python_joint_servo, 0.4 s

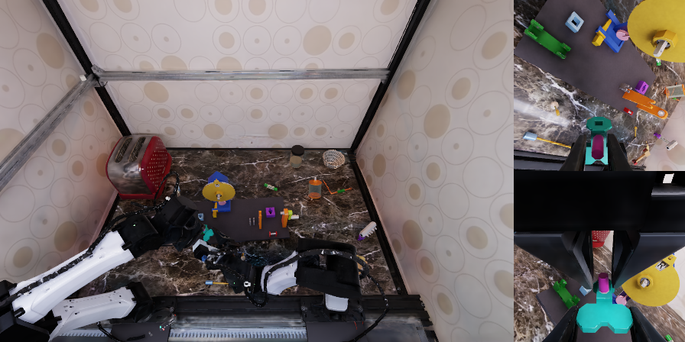R joints 80 102 36 61 43 -28, 184 92 171, 80 60 -8, 55 -66 51, 45. L joints -47 61 53 -50 -7 -86, 200 125 192, 45 -30 -84, 54 -65 53, 21. Camera -127 -56 885, 64 -1 -77, -1 -100 0
right.servo_j([1.401, 1.773, 0.624, 1.062, 0.756, -0.485])
right.gripper.move(0.045)
left.servo_j([-0.826, 1.060, 0.931, -0.879, -0.129, -1.507])
left.gripper.move(0.021)

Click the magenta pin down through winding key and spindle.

right.servo_j([1.402, 1.773, 0.623, 1.065, 0.758, -0.484])
right.gripper.move(0.033)
left.servo_j([-0.827, 1.060, 0.932, -0.875, -0.132, -1.513])
left.gripper.move(0.000)
